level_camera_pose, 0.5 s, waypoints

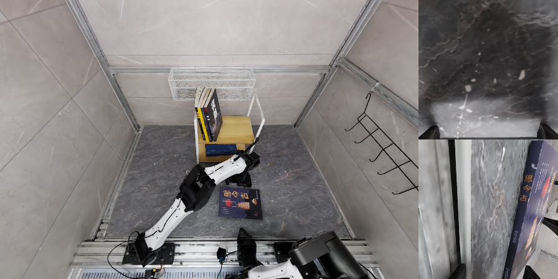R 144 777 112, -4 57 82, -6 -82 57, 47. L 146 787 348, -2 100 -1, 99 2 -11, 84. Camera 801, 0 76 65, 100 0 0
R536694278496557582494418557047 L536697337498600499599502489084

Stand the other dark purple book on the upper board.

R535696278495559581496419559047 L535696327500600500600500497084
